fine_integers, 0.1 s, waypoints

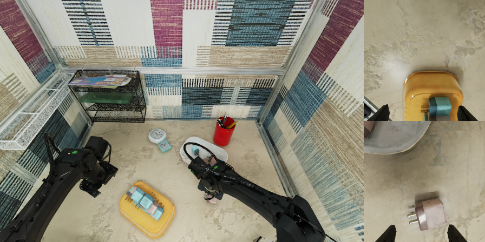R 249 -166 87, 24 -18 -95, -48 -88 4, 55. L 245 278 169, 12 2 -99, 85 -51 9, 74. Camera -44 -18 840, 69 -2 -73, -2 -100 1
24903,-16593,8715,29087,-7305,4283,5506,24545,27798,16875,26909,15291,1757,7417

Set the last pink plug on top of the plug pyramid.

24308,-16448,7720,29451,-6403,5490,5588,25161,29316,16382,26962,14538,2073,7454
